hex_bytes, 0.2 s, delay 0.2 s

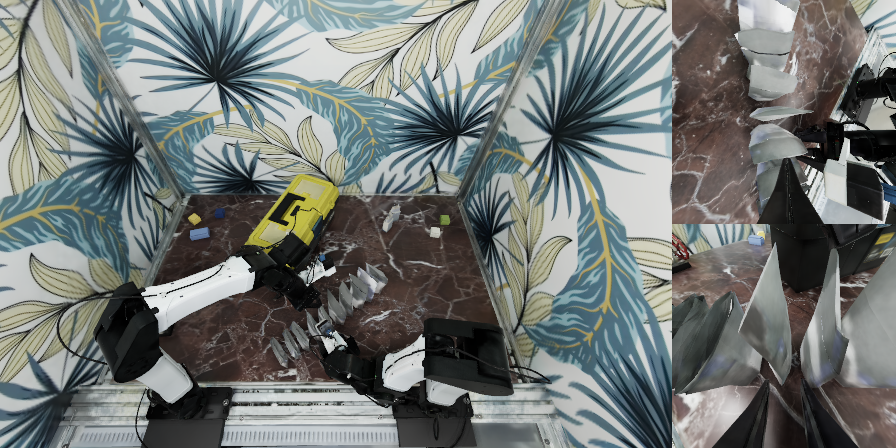R -26 855 266, -52 53 67, 78 -2 63, 32. L -46 753 328, 54 84 -7, 52 -40 -76, 0. Camera 894, 0 78 62, 100 0 0

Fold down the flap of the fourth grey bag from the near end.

80D802842800800800A477EA7F580E800800800FFF
